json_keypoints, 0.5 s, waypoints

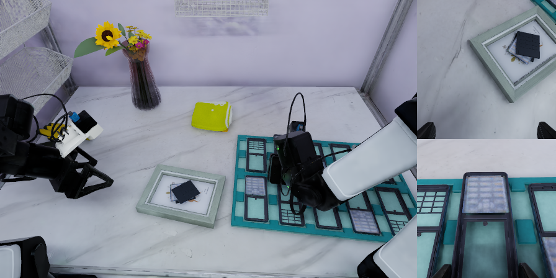R 323 -204 35, 81 -5 -58, -8 -100 -2, 53. L 209 234 125, 41 -56 -71, -72 -69 13, 85. Camera -148 -32 558, 73 5 -68, 5 -100 -2
{"right": {"points": [225.0, -197.2, 104.8, 325.6, -167.3, 36.0, 319.4, -240.4, 34.4]}, "left": {"points": [159.4, 301.5, 210.2, 171.6, 197.8, 131.3, 246.5, 269.7, 117.9]}}

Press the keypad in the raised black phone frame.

{"right": {"points": [219.8, -200.0, 96.4, 318.6, -177.0, 25.4, 313.7, -237.3, 24.9]}, "left": {"points": [158.8, 301.4, 210.5, 171.2, 197.9, 131.1, 246.5, 270.4, 118.2]}}
